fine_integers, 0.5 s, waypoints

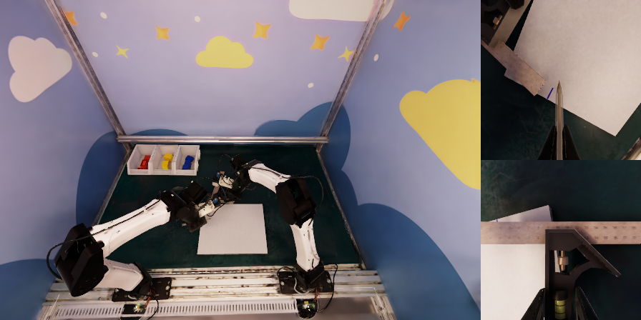R 349 -5 61, -7 52 -85, 96 -21 -20, 28. L 220 103 105, 23 -21 -95, -89 -45 -12, 7. Camera -156 -26 891, 67 -5 -74, -4 -100 3
34919,-534,6062,-21006,-16006,-3721,2768,21973,10283,10522,25832,-16256,4824,723

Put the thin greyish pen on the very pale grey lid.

34998,583,12355,-20105,-12151,-5290,0,23100,5583,10214,27665,-11456,8279,0
